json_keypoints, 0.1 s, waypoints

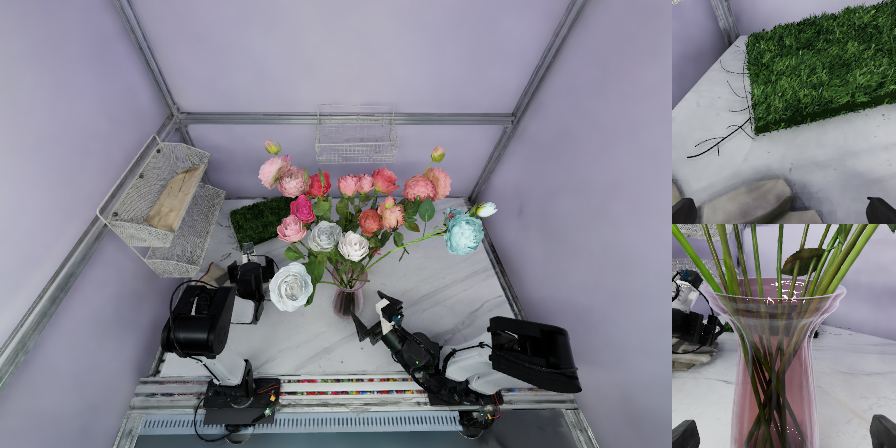R 189 -39 151, 82 57 -2, 57 -82 2, 93. L 383 339 70, 88 29 -37, 26 -96 -14, 94. Camera -119 58 888, 63 -1 -78, -1 -100 1
{"right": {"points": [90.7, -107.4, 152.6, 157.1, 7.4, 149.7, 221.6, -85.7, 151.7]}, "left": {"points": [277.3, 304.0, 115.2, 397.6, 284.4, 62.5, 368.4, 393.4, 78.5]}}

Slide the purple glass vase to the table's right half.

{"right": {"points": [113.7, -73.3, 157.6, 181.4, 40.8, 153.4, 244.8, -53.0, 156.5]}, "left": {"points": [277.3, 304.0, 115.2, 397.7, 284.4, 62.6, 368.5, 393.4, 78.5]}}
